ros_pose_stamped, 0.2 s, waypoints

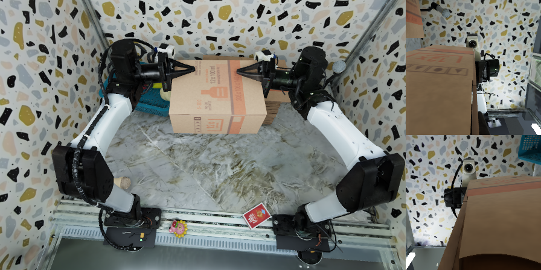R 340 -41 398, 10 99 -1, -1 -1 -100, 30. L 352 107 400, 18 -98 0, 0 0 100, 2. Camera -146 49 859, 52 2 -86, 5 -100 1
right_pose: {position: {x: 0.3397, y: -0.0413, z: 0.3978}, orientation: {x: -0.710, y: 0.039, z: -0.035, w: 0.702}}
right_gripper: {position: 0.0295}
left_pose: {position: {x: 0.3525, y: 0.1070, z: 0.4004}, orientation: {x: 0.704, y: 0.061, z: 0.064, w: 0.704}}
left_gripper: {position: 0.0020}

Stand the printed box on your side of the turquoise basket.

right_pose: {position: {x: 0.3403, y: -0.0562, z: 0.4008}, orientation: {x: -0.706, y: 0.051, z: -0.051, w: 0.704}}
right_gripper: {position: 0.0299}
left_pose: {position: {x: 0.3452, y: 0.1066, z: 0.4004}, orientation: {x: 0.705, y: 0.048, z: 0.051, w: 0.705}}
left_gripper: {position: 0.0000}
